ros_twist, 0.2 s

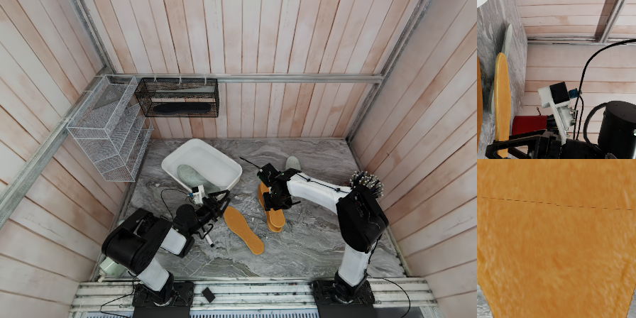R 302 -102 66, 15 0 -99, 12 -99 2, 57. L 300 92 154, 68 -73 -3, 3 -1 100, 52. Camera -122 49 892, 64 0 -77, -1 -100 0

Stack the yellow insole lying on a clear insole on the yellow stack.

right_twist: {linear: {x: -0.004, y: 0.003, z: 0.001}, angular: {x: 0.01, y: 0.01, z: 0.02}}
right_gripper: {position: 0.016}
left_twist: {linear: {x: -0.004, y: -0.003, z: -0.004}, angular: {x: 0.00, y: 0.00, z: -0.03}}
left_gripper: {position: 0.052}
